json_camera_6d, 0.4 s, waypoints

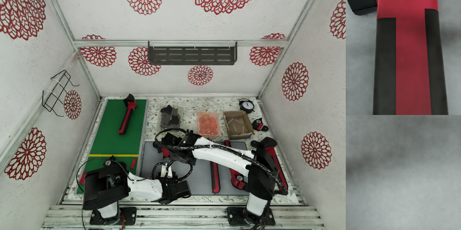R 59 202 826, 7 33 94, 97 20 -15, 58. L -30 293 874, -2 -22 97, 100 -3 2, 36. Camera 892, -1 -63 -77
{"right": {"position": [0.059, 0.202, 0.826], "rotation": [0.235, -0.924, 0.301, 0.969, 0.199, -0.145], "gripper": 0.058}, "left": {"position": [-0.030, 0.293, 0.874], "rotation": [-0.025, -0.974, -0.223, 0.999, -0.030, 0.016], "gripper": 0.036}}

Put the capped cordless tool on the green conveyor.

{"right": {"position": [0.116, 0.221, 0.804], "rotation": [0.165, -0.984, 0.073, 0.984, 0.159, -0.084], "gripper": 0.058}, "left": {"position": [-0.029, 0.293, 0.874], "rotation": [-0.026, -0.974, -0.224, 0.999, -0.031, 0.016], "gripper": 0.000}}
